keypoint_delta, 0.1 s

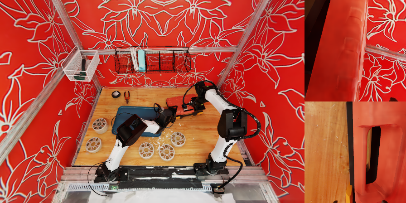R 296 744 539, -5 98 19, -21 -20 96, 43. L 163 776 546, 58 27 77, 2 -95 31, 69. Camera 865, -2 77 64, 100 2 0

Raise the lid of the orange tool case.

R506510489489497561489462558 L500496500496489503500499503
